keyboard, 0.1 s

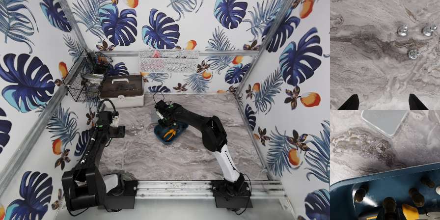R -5 797 512, -16 96 24, 83 -1 56, 14. L -288 738 428, 1 87 49, 100 -1 0, 60. Camera 875, 0 78 63, 100 1 0

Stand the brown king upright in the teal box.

R> f8 w1 x14
